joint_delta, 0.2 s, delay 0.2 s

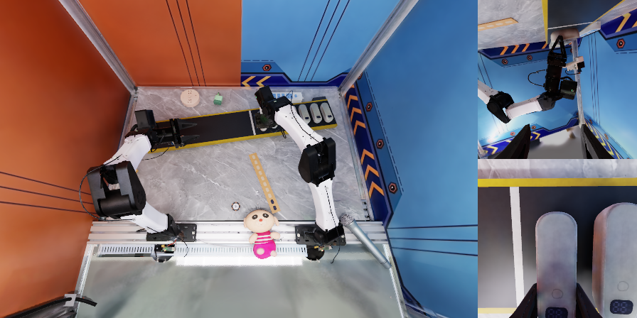R joints 26 140 126 -59 5 15, 498 -78 62, 31 6 -95, 18 -98 0, 34. L joints 12 102 64 -22 78 -112, 385 214 181, 30 -94 -18, 95 27 16, 51. Camera 5 33 853, 36 0 -93, 2 -100 0

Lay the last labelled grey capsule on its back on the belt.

R499497485512497500511 L500500500500500500501
